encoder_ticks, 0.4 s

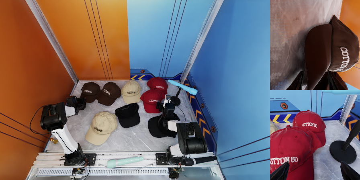R joints 3 85 24 42 10 4, 391 -312 119, 94 -12 -32, -13 -99 1, 90. L joints 18 113 50 29 17 -79, 468 404 39, 84 -4 -54, 54 -1 84, 45. Camera -134 -64 891, 65 0 -76, 0 -100 0
2087,3012,2317,2524,2162,2088,90,2258,3335,2614,2373,2244,1148,45

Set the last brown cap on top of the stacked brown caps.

2087,3012,2317,2524,2162,2088,90,2245,3366,2653,2362,2231,1130,36
